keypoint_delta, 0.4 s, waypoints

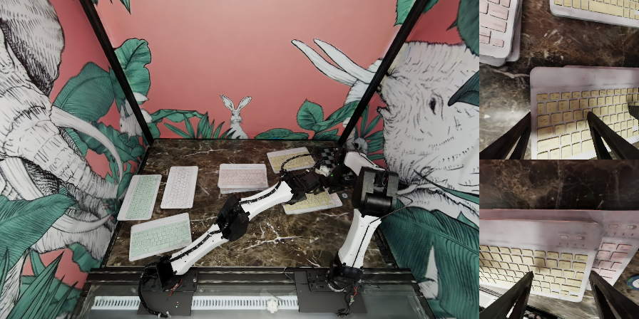R 409 829 494, -21 97 -9, 96 22 18, 80. L 238 819 462, 11 90 42, 96 -20 19, 78. Camera 869, 1 77 64, 100 -1 0

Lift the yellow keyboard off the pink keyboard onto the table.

R493473456478490518484504516 L514475469525477504539500515
